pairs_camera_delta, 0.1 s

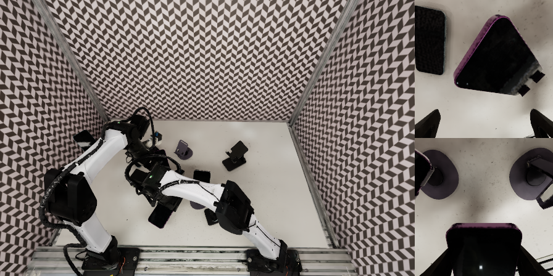R -153 253 782, 3 49 87, 89 39 -25, 71. L -262 106 833, 7 54 84, 83 44 -35, 98. Camera 869, 1 -63 -78

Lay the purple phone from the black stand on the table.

R: position x=-9 y=+25 z=+17 rotation rx=-2.6 ry=+0.3 rz=+1.5 grip=-11 | L: position x=+0 y=+0 z=+0 grip=+1
